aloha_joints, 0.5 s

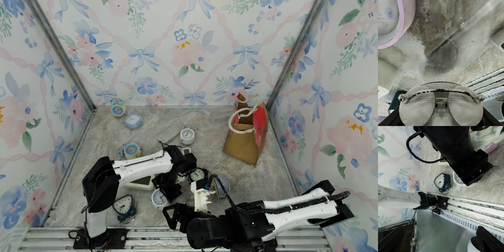R joints 102 59 61 -47 33 95, 34 -13 258, 40 69 -60, 5 -67 -74, 91. L joints -58 112 88 -83 3 -12, 149 52 82, -22 22 -95, -72 -70 0, 76. Camera -115 -43 877, 63 -1 -78, -1 -100 1
[-1.004, 1.953, 1.537, -1.457, 0.060, -0.202, 0.83, 1.781, 1.026, 1.065, -0.819, 0.569, 1.661, 0.99]

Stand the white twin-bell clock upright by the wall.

[-0.630, 1.850, 1.700, -1.344, -0.087, 0.021, 0.67, 1.779, 1.009, 1.069, -0.793, 0.576, 1.650, 1.00]
